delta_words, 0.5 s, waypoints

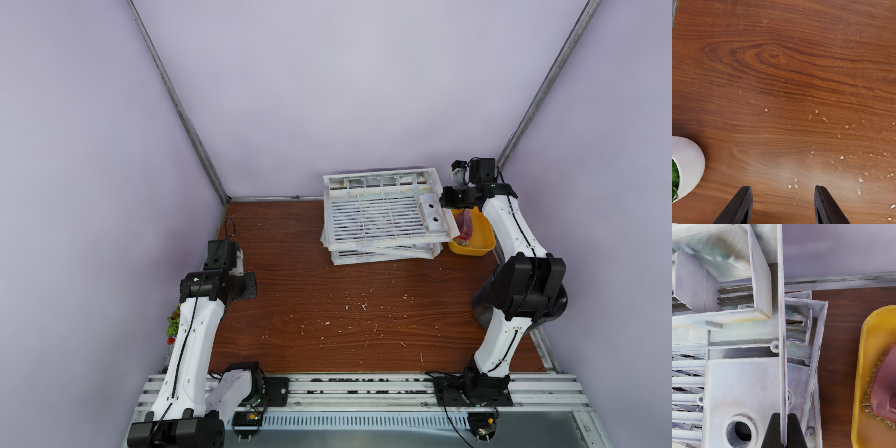R 348 662 639, -22 74 64, 97 21 9, 4. L -273 698 339, -7 91 41, 99 0 17, 41. Camera 891, -2 78 63, 100 2 0

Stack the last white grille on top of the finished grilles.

R left 9 up 16 away 61 tipaway 3 ccw 3 tipleft 9 close 4 L right 0 open 1
